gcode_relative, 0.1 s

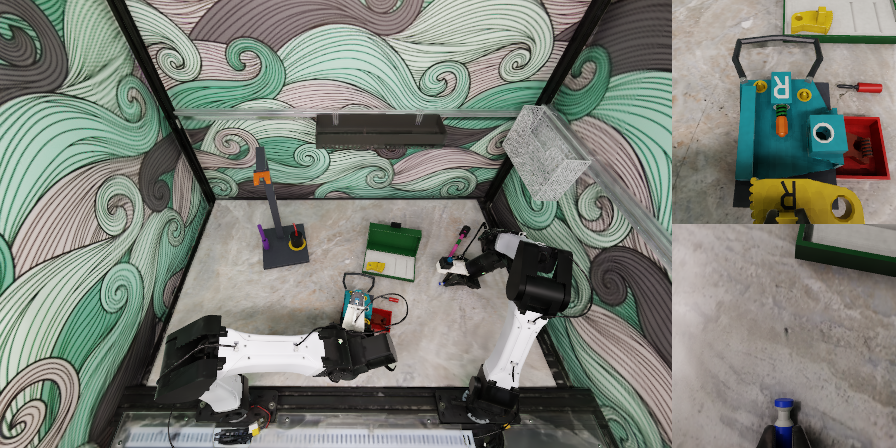R 352 -312 14, -1 58 -82, 100 0 -1, 9. L 172 6 125, 73 -14 -67, -19 -98 0, 10. Camera -123 49 879, 64 1 -77, 0 -100 0

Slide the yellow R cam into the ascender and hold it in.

T1 G91 G1 X-0.3 Y-0.1 Z0.0 A0.0 B0.0 C0.0 S0.0
T2 G91 G1 X-0.2 Y-0.1 Z0.4 A0.2 B0.4 C-0.1 S0.0
